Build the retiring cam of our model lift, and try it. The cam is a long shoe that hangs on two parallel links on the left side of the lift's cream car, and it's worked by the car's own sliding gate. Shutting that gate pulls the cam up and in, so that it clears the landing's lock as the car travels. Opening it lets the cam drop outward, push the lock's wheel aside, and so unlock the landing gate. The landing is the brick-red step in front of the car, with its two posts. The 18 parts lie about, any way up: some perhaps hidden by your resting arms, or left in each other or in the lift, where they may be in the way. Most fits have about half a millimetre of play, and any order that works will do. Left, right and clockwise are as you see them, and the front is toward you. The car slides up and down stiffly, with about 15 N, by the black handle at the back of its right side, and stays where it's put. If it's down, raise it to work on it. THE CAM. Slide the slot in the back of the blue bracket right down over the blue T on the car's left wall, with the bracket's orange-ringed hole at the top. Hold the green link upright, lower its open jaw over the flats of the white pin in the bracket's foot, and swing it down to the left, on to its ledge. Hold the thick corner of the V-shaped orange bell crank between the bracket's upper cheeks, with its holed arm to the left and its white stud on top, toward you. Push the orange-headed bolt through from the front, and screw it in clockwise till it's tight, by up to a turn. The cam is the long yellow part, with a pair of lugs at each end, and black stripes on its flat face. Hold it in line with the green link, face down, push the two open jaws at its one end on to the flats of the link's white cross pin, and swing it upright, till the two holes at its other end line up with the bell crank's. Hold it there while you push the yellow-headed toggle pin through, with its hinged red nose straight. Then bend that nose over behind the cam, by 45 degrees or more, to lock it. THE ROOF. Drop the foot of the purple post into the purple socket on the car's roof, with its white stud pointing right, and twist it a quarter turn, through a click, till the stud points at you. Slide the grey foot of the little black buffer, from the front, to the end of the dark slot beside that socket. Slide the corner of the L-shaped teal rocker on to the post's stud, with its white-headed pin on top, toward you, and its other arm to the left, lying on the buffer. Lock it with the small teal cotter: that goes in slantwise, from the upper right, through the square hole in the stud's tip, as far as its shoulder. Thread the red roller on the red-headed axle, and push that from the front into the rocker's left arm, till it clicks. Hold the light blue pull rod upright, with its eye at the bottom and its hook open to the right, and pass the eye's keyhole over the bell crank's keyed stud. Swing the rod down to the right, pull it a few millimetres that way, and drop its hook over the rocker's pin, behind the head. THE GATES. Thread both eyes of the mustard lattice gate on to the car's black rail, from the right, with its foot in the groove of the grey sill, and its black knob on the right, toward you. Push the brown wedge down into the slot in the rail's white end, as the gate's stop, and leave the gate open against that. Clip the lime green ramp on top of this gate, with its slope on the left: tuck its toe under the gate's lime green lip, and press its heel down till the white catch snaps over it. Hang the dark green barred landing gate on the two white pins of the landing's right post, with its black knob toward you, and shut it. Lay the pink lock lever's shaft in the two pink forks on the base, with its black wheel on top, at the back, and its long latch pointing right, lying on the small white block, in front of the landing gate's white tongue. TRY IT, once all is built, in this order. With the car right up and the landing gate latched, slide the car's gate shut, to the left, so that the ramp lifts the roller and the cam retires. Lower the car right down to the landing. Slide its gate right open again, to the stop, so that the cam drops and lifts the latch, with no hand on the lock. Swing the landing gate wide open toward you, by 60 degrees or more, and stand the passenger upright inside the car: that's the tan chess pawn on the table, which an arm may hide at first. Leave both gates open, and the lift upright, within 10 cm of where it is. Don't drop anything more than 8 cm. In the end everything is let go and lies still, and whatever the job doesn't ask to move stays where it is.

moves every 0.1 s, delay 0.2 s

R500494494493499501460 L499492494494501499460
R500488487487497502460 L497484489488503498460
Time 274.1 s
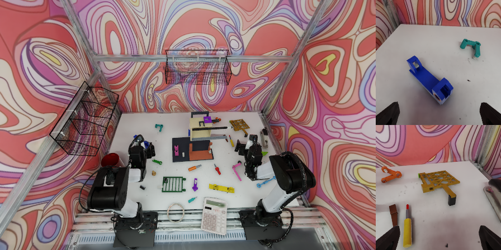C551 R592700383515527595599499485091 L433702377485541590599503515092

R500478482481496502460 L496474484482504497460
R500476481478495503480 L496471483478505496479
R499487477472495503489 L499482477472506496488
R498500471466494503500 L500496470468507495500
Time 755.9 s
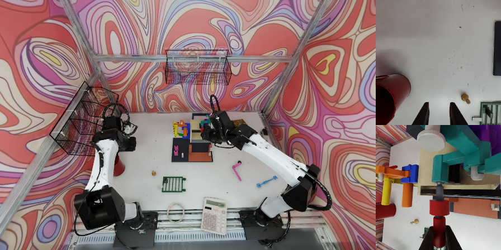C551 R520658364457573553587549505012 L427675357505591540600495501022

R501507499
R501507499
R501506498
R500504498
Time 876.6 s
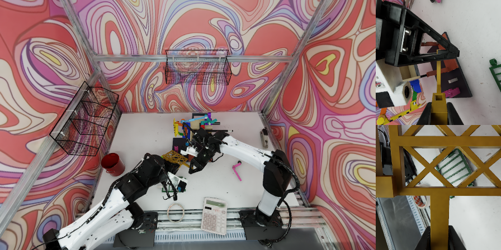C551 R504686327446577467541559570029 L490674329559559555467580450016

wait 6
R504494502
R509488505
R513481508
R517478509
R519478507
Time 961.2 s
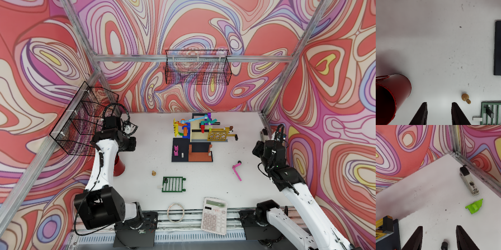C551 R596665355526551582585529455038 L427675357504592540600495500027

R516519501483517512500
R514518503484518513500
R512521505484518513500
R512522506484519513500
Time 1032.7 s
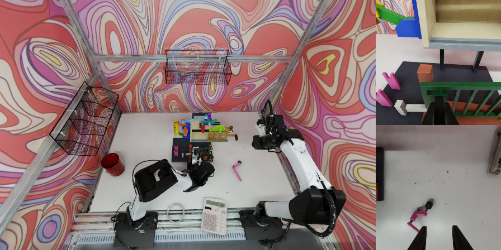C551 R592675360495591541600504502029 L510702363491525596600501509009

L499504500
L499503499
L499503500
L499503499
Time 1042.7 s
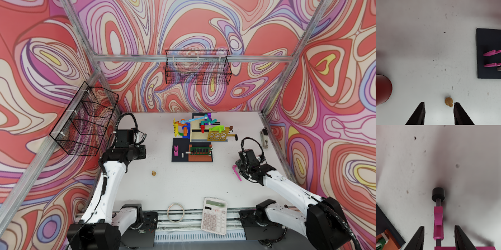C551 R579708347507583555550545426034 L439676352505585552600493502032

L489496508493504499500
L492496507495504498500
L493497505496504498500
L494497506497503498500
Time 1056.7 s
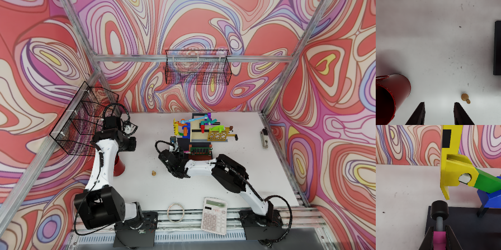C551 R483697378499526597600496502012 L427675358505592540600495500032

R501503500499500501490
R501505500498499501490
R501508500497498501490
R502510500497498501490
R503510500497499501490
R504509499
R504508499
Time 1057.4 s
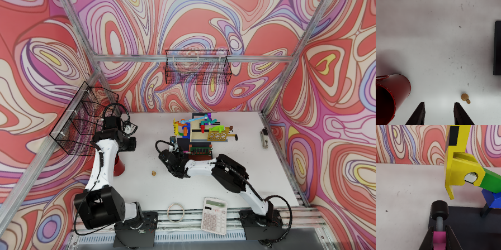C551 R482698378497527596600497504012 L427675358505592540600495500032

R504507499
R504508499
R504507499
R504507498
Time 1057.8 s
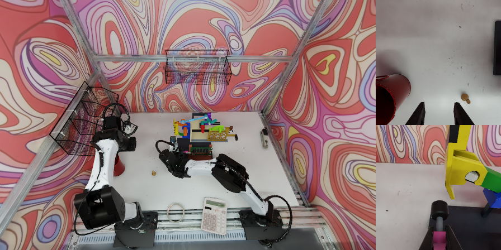C551 R482698378497527596600498504012 L427675358505592540600495500032

R504507498
R504507499498500498490
R503507499498499497490
R503507499498499496490
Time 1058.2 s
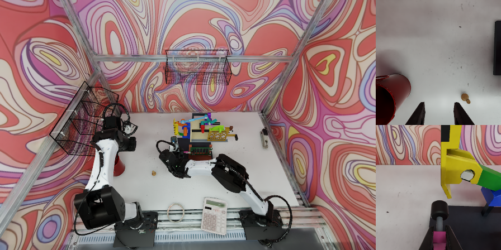C551 R482698378497527596600501503012 L427675358505592540600495500032

R501504499498499497490
hold
hold
R499503499500501497490
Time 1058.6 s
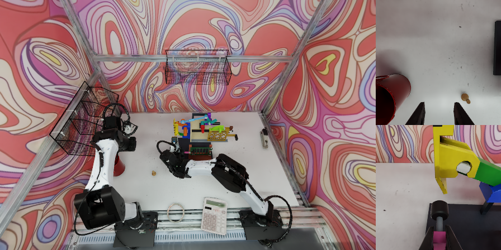C551 R483699378498528596600500503012 L427675358505592540600495500032

R499506498501502497490
R498509498502503496490
R499510499502503497490
R501509501502504497490
R501509501502503497490
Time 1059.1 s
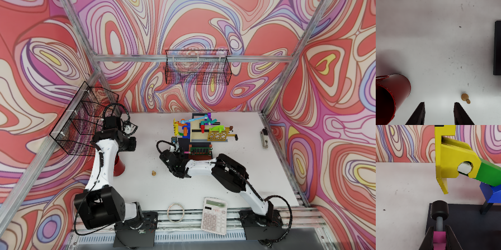C551 R483699378498528596600499502012 L427675358505592540600495500032

R501509501502503497490
R501509501502503497490
R501509501502503497490
R501509501501502498490
R501504501
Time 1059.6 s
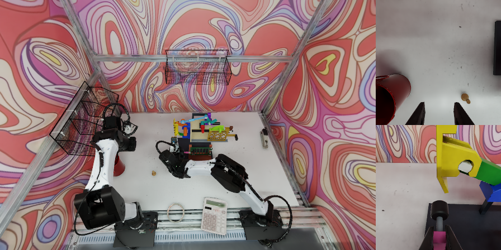C551 R483700378499527596600498501012 L427675358505592540600495500032

hold
hold
R500501500500500499514
R500501500500500499512
R500501500500500500510
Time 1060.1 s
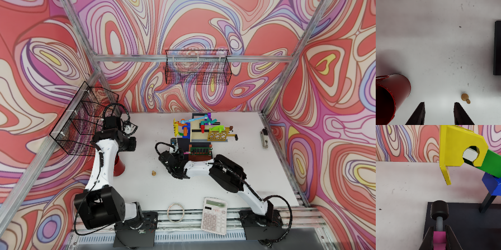C551 R483701378501526596600496500013 L427675358505592540600495500032

R499493501501500503500
R498490500501500503500
R498490500501500503500
R498491500501500503500
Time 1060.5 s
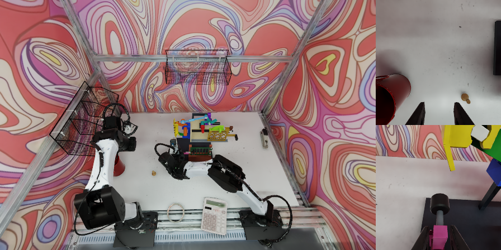C551 R483704378501528596600493500023 L427675358505592540600495500032

R499491501501500503500
R499491501501500503500
R499491501501500503500
R498491500501500503500
R498491500501500503500
R498492501501500503500
R499492501501500503500
R499492501
R498492500
R498493500
R499495500
R499497501
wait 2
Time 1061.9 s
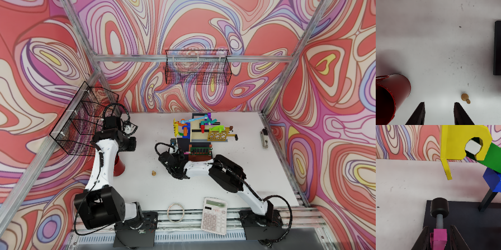C551 R483702378501527596600495500023 L427675358505592540600495500032

hold
R499498492
R499497486
R501496483
R502499484
R504503484499501496500
R506507486499502495500
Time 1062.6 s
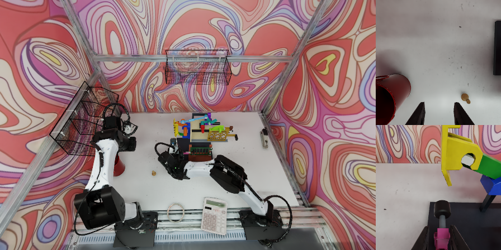C551 R482699376499526597600500501023 L427675358505592540600495500032

R506507486499502495500
R505506484499501495500
R506505485499501495500
R507505485500502495500
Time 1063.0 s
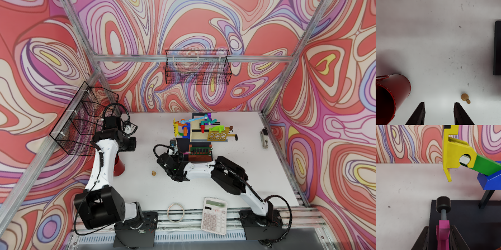C551 R481698373499526596600499501023 L427675358505592540600495500032

R507505488500502495500
R507507491500502495500
R507508494499502495500
R508507495499502495500
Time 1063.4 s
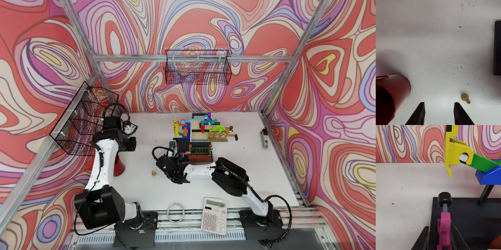C551 R481698370499526597600500502023 L427675358505592540600495500032

R508507495500502495500
R507506495500502495500
R505505496500501496500
R503503497
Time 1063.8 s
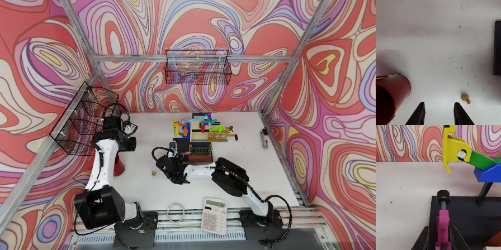C551 R482699370500526596600498500023 L427675358505592540600495500032

R502503498
hold
hold
hold
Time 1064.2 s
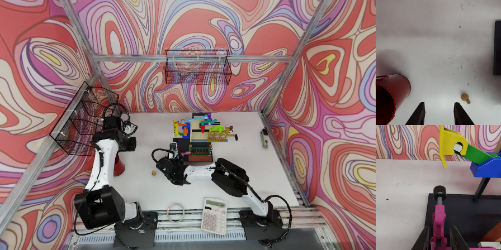C551 R483700369501527596600496500023 L427675358505592540600495500032

hold
R501494489500499500507
R502490477499497500507
R506484466499496500500
R509480462499495501500
R513481464498496501500
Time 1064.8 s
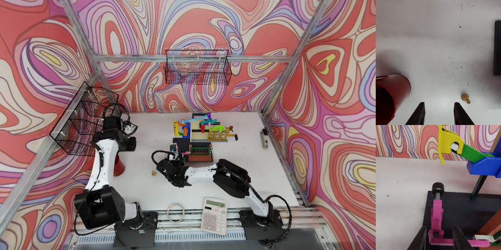C551 R484697363499527596600494503030 L427675358505592540600495500032

R523485471496495497500
R531488477494495494500
R536491480492493491500
R523497488493494494500
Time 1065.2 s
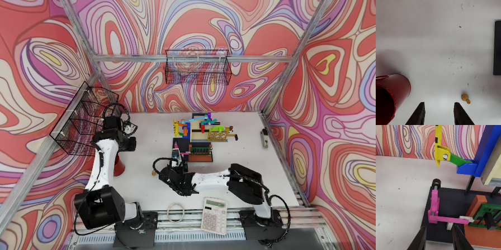C551 R491689352493529595599492509030 L427675358505592540600495500032

R523501493492493492500
R527505498490493489500
R537505500488492486500
R527502502490493489500
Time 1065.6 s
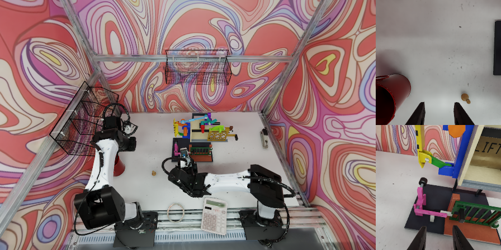C551 R500685348490535593598488515030 L427675358505592540600495500032

R529501504491494490500
R530504503490493489500
R538505503489492488500
R530503504491494491500
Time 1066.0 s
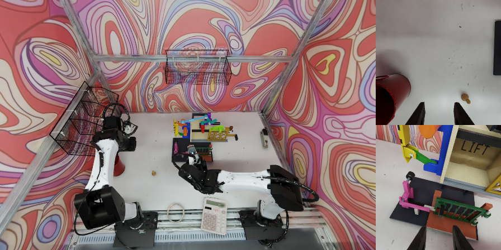C551 R511682348489542590596482520030 L427675358505592540600495500032

R528500502492494493500
R529501500492494493500
R536500500492494492500
R528500501493495494500
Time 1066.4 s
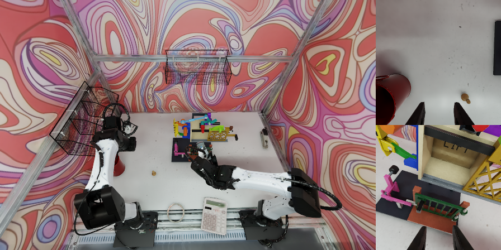C551 R522678349489548587595478524030 L427675358505592540600495500032

R527498500495497496500
R528500499495497497500
R535498499495498498500
R528497500496499499500
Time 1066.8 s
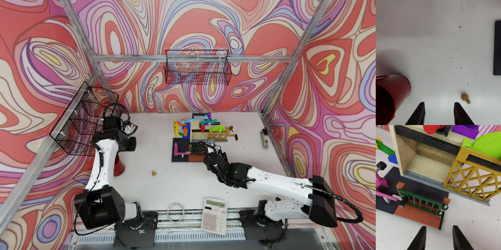C551 R533674350489550586594478525030 L427675358505592540600495500032

R526496502497501501500
R528500504497502502500
R534500506497504504500
R527499506498503503500
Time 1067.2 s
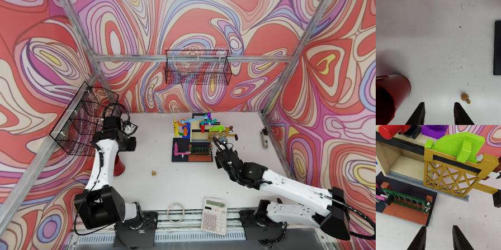C551 R545669350490550586596481521030 L427675358505592540600495500032

R523501511498504505500
R522506517498505506500
R524508520498506507500
R513504516499503507500
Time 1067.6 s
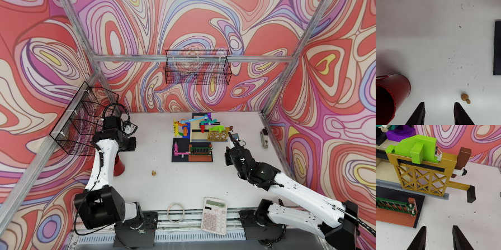C551 R557668353496549587598487512030 L427675358505592540600495500032

R505500515500501507500
R503501515500500507500
R504502516500501507500
R505504516500501506500
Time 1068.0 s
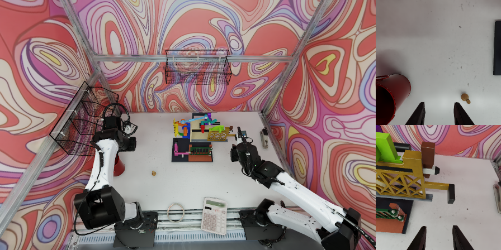C551 R564668357500549587600492504030 L427675358505592540600495500032

R500504513500499505500
R498505513500498504500
R497505513500498503500
R497505514500498503500
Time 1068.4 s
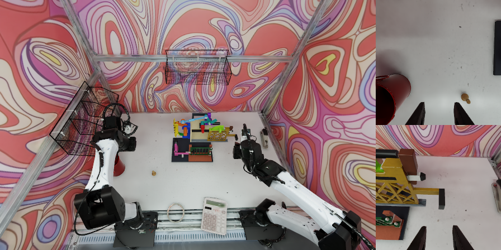C551 R568668359501549587600496500030 L427675358505592540600495500032

R498506514499499502500
R498507514
R497507512
R495505510
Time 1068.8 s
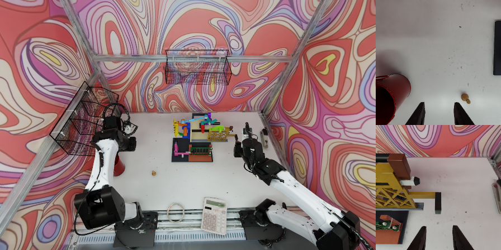C551 R569669361502549587600498499030 L427675358505592540600495500032

R494504509500497502500
R494505508
R495505508
R495505507
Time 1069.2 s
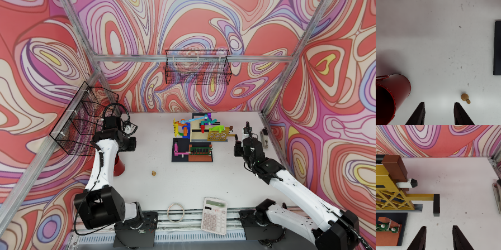C551 R569669362502549587600499499030 L427675358505592540600495500032

R495503506
R496502503
R498500502
hold
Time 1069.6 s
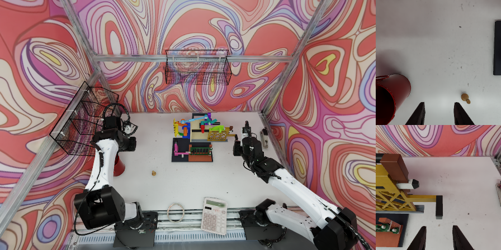C551 R568670364500549587600499501030 L427675358505592540600495500032

hold
hold
hold
R501504506499501499500
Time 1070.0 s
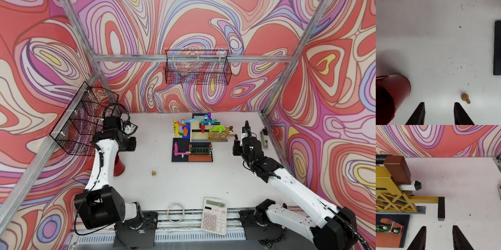C551 R568670364499549587600500501030 L427675358505592540600495500032

R502507512
R502506512
R501503512501501500500
R499499511
R499500511
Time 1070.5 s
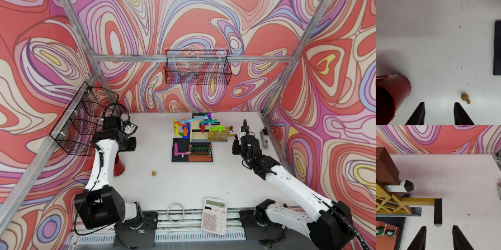C551 R569674367501551586600498500030 L427675358505592540600495500032

R499501509
R499500508
R499500508
R499502509
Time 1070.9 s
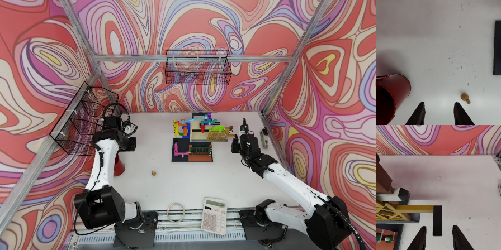C551 R569675370501551586600499499030 L427675358505592540600495500032

R499502508
R499500506
R499498503
R499497502
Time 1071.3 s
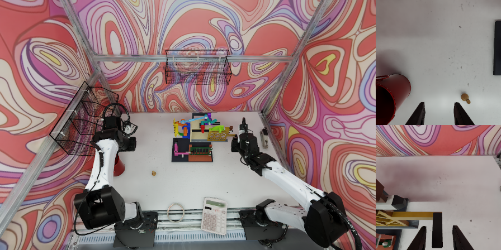C551 R569676372501551586600499499030 L427675358505592540600495500032

R499498501
hold
hold
R492499501500500500487
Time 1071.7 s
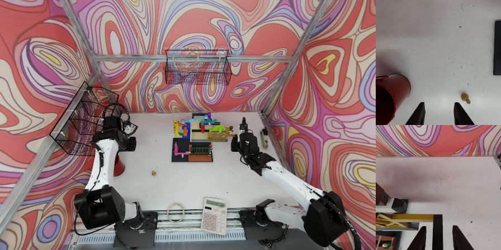C551 R569676372501550587600499499030 L427675358505592540600495500032

R486499500500500500487
R481498501500501500493
R478494501
R478491502502502502500
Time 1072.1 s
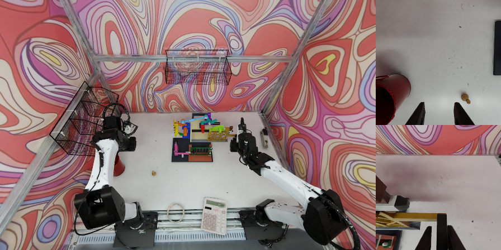C551 R567677372501551586600497500017 L427675358505592540600495500032

R479491502502502503500
R481491502502503503500
R480492501502503503500
R479492501502503503500
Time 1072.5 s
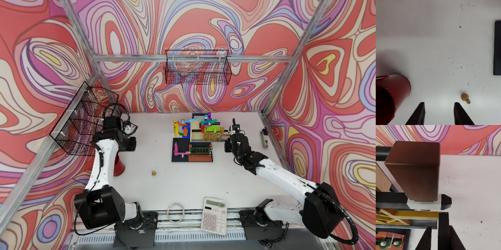C551 R559678373500551586600497502017 L427675358505592540600495500032

R479492501502503503500
R479491501502503503500
R475491501501501503500
R475491500501498504500
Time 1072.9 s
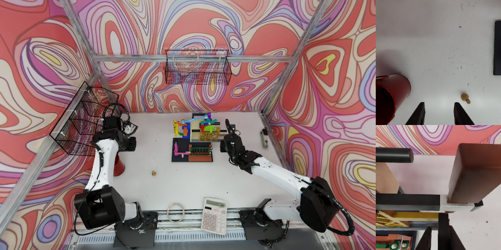C551 R556678373504550586600495498017 L427675358505592540600495500032

R473491500501497505500
R472490500502496506500
R470490500502495506500
R473491500501495506500
